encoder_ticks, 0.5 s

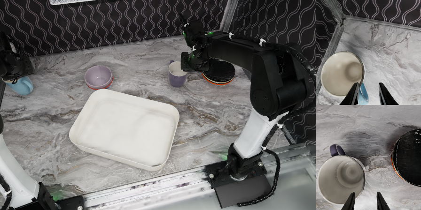R joints 10 97 71 -36 9 22, 409 -262 118, 48 -8 -88, -24 -97 -4, 32. L joints 7 115 89 -22 -6 -4, 532 394 130, 63 19 -76, 25 -97 -3, 33. Camera -128 1 723, 54 -13 -84, -23 -97 0
2161,3153,2852,1639,2154,2298,32,2129,3357,3059,1795,1984,2007,33

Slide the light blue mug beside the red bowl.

2161,3157,2874,1618,2157,2307,32,2133,3362,3075,1786,1989,2003,32
